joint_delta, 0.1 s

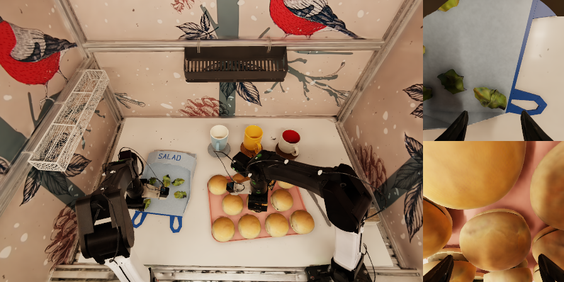R joints 40 113 83 -65 6 -34, 275 -98 62, -2 -14 -99, 96 -27 2, 92. L joints 8 105 68 -53 1 104, 318 349 48, -1 -1 -100, -99 10 1, 62. Camera -74 108 897, 61 -5 -79, -10 -99 -1

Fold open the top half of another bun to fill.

R500515465560498525501 L501514497522500498501
